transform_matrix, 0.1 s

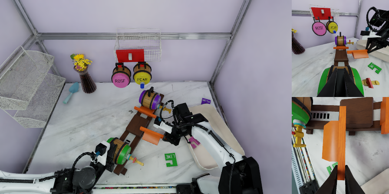R 228 -158 128, 12 48 -87, 90 -42 -11, 14. L 157 84 202, 88 -46 -14, -47 -88 -3, 14. Camera -126 -55 884, 64 -1 -77, -2 -100 0
right matrix: 0.420 0.899 0.121 0.228 0.770 -0.424 0.476 -0.158 0.479 -0.107 -0.871 0.128; gripper: 0.014
left matrix: 0.109 -0.469 0.877 0.157 -0.095 -0.883 -0.460 0.084 0.990 -0.033 -0.141 0.202; gripper: 0.014

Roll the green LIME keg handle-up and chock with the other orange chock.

right matrix: 0.458 0.876 0.153 0.224 0.747 -0.473 0.468 -0.129 0.482 -0.100 -0.870 0.127; gripper: 0.000
left matrix: 0.111 -0.464 0.879 0.157 -0.072 -0.886 -0.459 0.083 0.991 -0.012 -0.132 0.208; gripper: 0.013
